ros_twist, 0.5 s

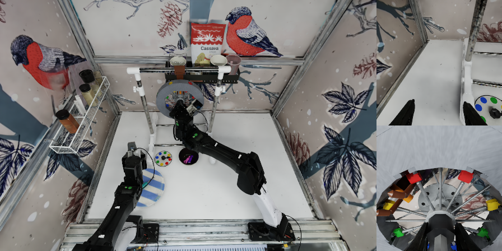R 506 107 326, 100 3 -2, 1 -68 -73, 32. L 318 339 167, 89 28 -35, 26 -96 -11, 58. Camera -93 87 894, 63 -2 -77, -1 -100 1

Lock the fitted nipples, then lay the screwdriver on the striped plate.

right_twist: {linear: {x: 0.001, y: 0.000, z: -0.023}, angular: {x: 0.00, y: 0.00, z: 0.00}}
right_gripper: {position: 0.000}
left_twist: {linear: {x: 0.000, y: 0.000, z: 0.000}, angular: {x: 0.00, y: 0.00, z: 0.00}}
left_gripper: {position: 0.058}
